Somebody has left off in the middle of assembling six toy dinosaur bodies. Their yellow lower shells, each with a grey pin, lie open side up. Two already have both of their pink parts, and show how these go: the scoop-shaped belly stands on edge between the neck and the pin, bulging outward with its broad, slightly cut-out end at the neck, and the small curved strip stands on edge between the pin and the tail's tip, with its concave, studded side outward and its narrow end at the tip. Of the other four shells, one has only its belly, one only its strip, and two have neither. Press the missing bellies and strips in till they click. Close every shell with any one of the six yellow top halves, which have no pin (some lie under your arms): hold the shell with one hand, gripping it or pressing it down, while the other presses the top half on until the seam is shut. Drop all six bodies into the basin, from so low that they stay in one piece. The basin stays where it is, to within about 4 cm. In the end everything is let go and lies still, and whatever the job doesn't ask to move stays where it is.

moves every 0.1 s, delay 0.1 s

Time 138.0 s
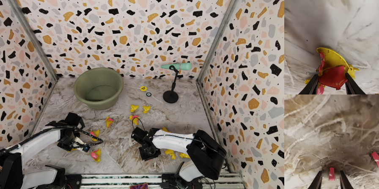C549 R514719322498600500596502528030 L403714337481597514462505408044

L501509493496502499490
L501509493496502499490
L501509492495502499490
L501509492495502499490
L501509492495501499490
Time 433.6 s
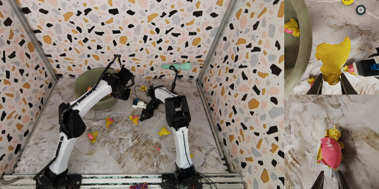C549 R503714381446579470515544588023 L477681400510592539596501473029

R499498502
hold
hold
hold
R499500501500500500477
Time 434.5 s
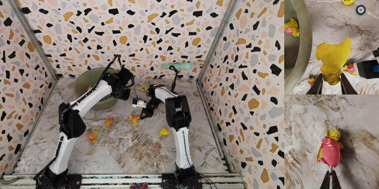C549 R502713382446579471515543589004 L477681400510592539596501473029

hold
L504497498501511501490
L508494496503522502490
L509490488505536503490
L508486480506546503490
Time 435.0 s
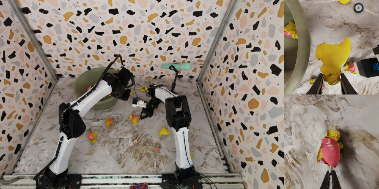C549 R502713382446579471515543589004 L477682399512592538593503463029

L507478473509554503490
L508468473514558500490
L508470472517560499490
L514476468518563497490
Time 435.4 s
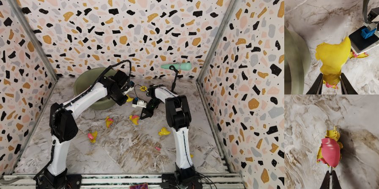C549 R502713381446579471515543589004 L474683392519592534567513427029

L518483466519564496490
L521489464520565495490
L516495468523559495490
L512498471525554495490
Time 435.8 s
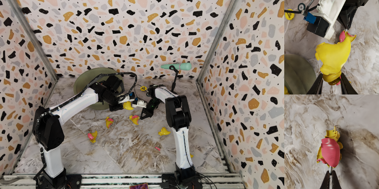C549 R503713381446579471515543589004 L474682382534589529523522405029

L517510482522543494490
L523519493519533493490
L532534505513522494490
L537545511507515494490
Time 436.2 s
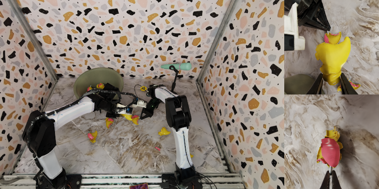C549 R503713382446579471515543589004 L476691375546585525480538410029

L536544510503510495490
L527537506500507496490
L517516502501505495490
L512501501502504494490
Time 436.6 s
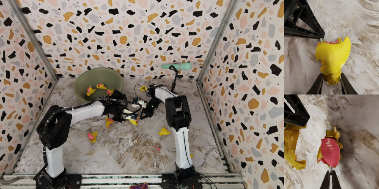C549 R503713382446579471515543589004 L483706378547585523472539412029

L510495499501504494490
L508496497500504495490
L507497496500503496490
L507497496500503496490
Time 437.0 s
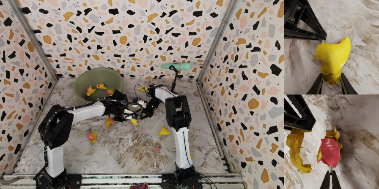C549 R503713382446579471515543589004 L484706379548584524472541413029

L506498496500503496490
L504499496499502497490
L501500496
L500500497
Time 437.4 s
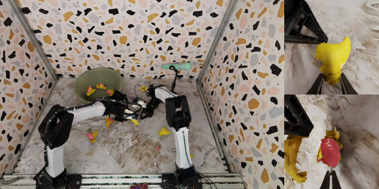C549 R503713382446579471515543589004 L486705379552583523472542414029

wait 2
L499498500
L499498500
L499498500
L500498501
L500497501
L500497501
L500497501
L498499503502501502490
L495501505503502505490
L496504508503502505490
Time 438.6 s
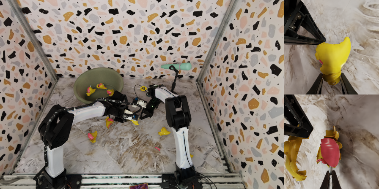C549 R502713381446579471515543589004 L486706378552583521471541413029

L496506511503501505490
L498507511502500505490
L499510510501499504490
L498512507500499504490
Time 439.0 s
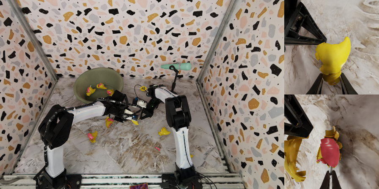C549 R502713381446579471515543589004 L486705379551583523468543416029

L497513506499499504490
L498511505499499504490
L498511505499499504490
L498511505499499504490
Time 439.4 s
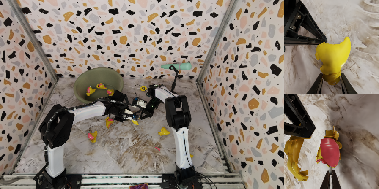C549 R502713381446579471515543589004 L486706379551583523467543416029

L498510506500499504490
L498509504500499503490
L498505502
L499501501
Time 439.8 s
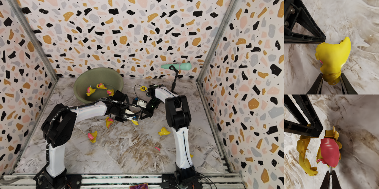C549 R502713381446579471515543589004 L486708380548584523467542415029

hold
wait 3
L500501501
L500502503
L501504505501499500490
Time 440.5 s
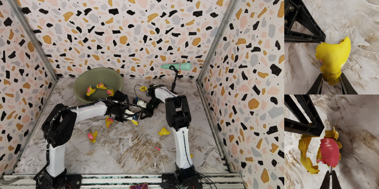C549 R502713381446579471515543589004 L486709380548585523467542415029

L500506506
L501507507501498500490
L502508509
L501511508501498500490
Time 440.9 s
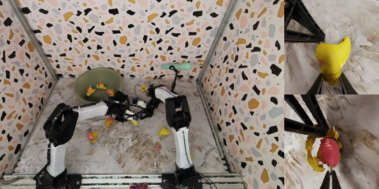C549 R502713381446579471515543589004 L486710381547585523467541415029

L500513507501498501490
L500515505500498501490
L498516502499499502490
R498499498 L497517501
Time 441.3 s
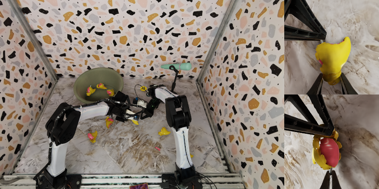C549 R503713382446579471517543589004 L486713383546585525468542415029

R498499498 L496516499
R498499498 L496513498
R499499498 L496513498
R499499498 L496513498
R499499498 L496513498
R499499498 L496513498
R499499498 L496513498
R499499498 L496512498
